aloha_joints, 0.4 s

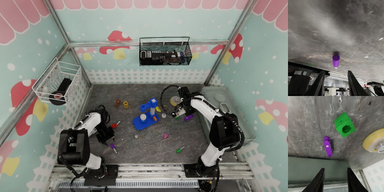R joints 13 101 79 -58 18 -99, 363 -272 110, 23 -27 -93, 92 37 12, 39. L joints 0 87 50 -71 12 -34, 163 270 52, -29 -21 -93, 59 -80 0, 39. Camera -115 47 883, 63 -1 -78, -1 -100 0
[-0.006, 1.512, 0.867, -1.239, 0.217, -0.589, 0.42, 0.233, 1.768, 1.374, -1.014, 0.310, -1.721, 0.42]

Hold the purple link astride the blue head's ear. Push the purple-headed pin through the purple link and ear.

[-0.006, 1.509, 0.867, -1.239, 0.217, -0.589, 0.41, 0.260, 1.779, 1.329, -1.042, 0.368, -1.761, 0.41]
